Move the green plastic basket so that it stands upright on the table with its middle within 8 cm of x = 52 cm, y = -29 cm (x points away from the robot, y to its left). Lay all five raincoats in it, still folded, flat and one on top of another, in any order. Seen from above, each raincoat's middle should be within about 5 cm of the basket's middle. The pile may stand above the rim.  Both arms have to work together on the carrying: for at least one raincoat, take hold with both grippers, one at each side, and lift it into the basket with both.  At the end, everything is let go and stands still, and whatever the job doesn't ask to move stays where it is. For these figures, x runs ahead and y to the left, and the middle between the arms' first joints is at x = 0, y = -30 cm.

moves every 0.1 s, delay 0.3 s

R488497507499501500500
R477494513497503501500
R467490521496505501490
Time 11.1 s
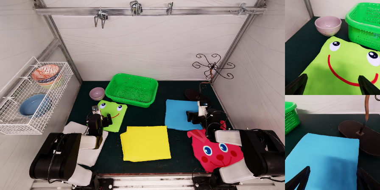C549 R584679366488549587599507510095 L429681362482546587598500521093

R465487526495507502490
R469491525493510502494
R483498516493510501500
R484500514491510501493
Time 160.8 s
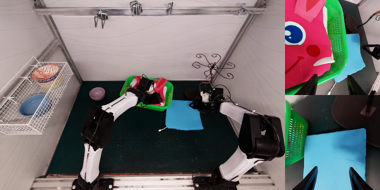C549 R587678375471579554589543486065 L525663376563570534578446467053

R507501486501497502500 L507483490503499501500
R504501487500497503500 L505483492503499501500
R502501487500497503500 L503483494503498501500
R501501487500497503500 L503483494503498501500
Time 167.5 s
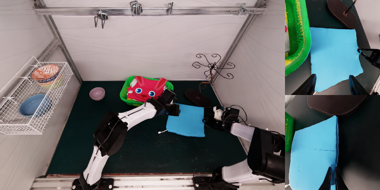C549 R600687353477575562585546475009 L550668360561572533578452460061

R509499483499508499492 L513510503
R509500484499508499492 L511507504501499499500
R510501483499508499492 L512507506
R509501484499507498492 L510510503
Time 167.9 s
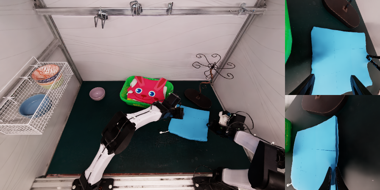C549 R604685344484575564582546466009 L556675359561572533578453459065

R508500487499506498492 L508510501
R507500489499505498492 L507508500501500500500
R507501489499505499492 L508506501
R507501489499505499492 L508505501
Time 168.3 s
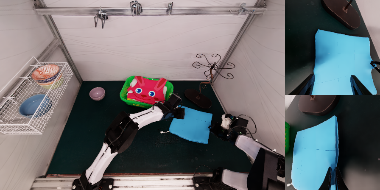C549 R605685340488575565579546461009 L559678361561572534578453458065

R507501489499505499492 L508506501
R505500492499504499492 L506504500
R504501495 L504503500
R504501497 L503501499
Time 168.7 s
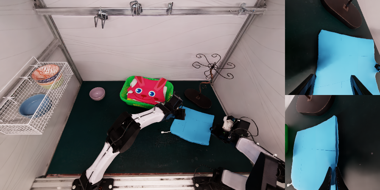C549 R607685337491575565578546458009 L560680362561571534578454458065

R504501497 L503499499
R504501497 L502500499
R503501497 L502500499
R503501498 L502500499
R502500498
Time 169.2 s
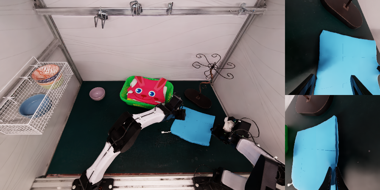C549 R607685336492576565577546456009 L561681362561571534578454458065

hold
hold
hold
hold
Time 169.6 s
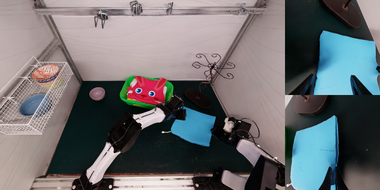C549 R608685336493576565577545455009 L562681362561571535578454457065

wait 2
L500504499500498500500
L500506499500496500500
L500509498500495500500
L499512497499495501500
L496516497499496502500
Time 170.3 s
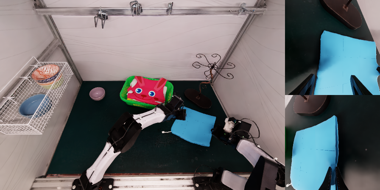C549 R608685335493576565577545455009 L562680362561571535578453458065

L494520497498497502500
L494521497498498502500
L495520497498498502500
L495519497
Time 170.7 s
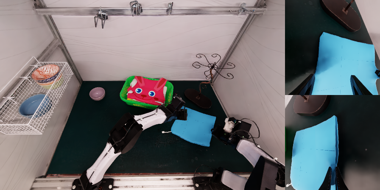C549 R608685335493576565577545455009 L563681362561569539579453461065

L495519497
L495519496
L495518496
L495519496
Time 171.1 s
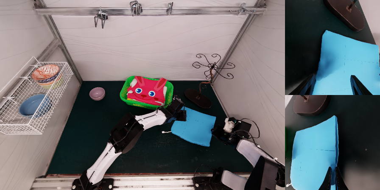C549 R608685335493576565577545455009 L563684362560570539580453463065

L496519496
L496519496
L495519496
L495519496
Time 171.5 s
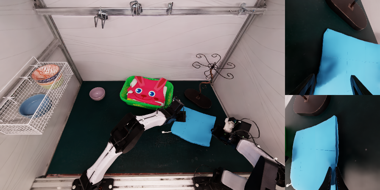C549 R608685335493576565577545455009 L563686362560570539580453463065

L495519496
L495519496
L495519496
L495519496
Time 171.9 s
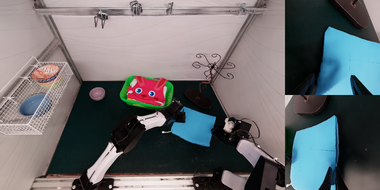C549 R608685335493576565577545455009 L563689362560570540580453463065

L495519496
L495520495
L494520495
L493520494498500503500
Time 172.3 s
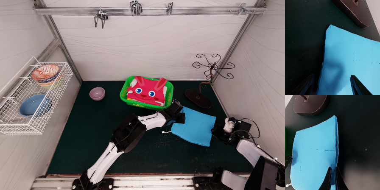C549 R608685335493576565577545455009 L563691362560570540580452463065

L492520494498501504500
L492520493497501504500
L492520493497501504500
L491520493497501505500
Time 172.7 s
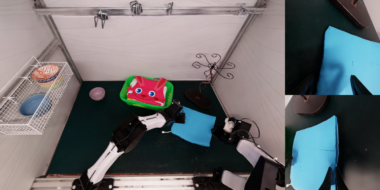C549 R608685335493576565577545455009 L563691363561568541579452462065

L491520493497501505500
L491520492497501505500
L500500500500500500500
hold
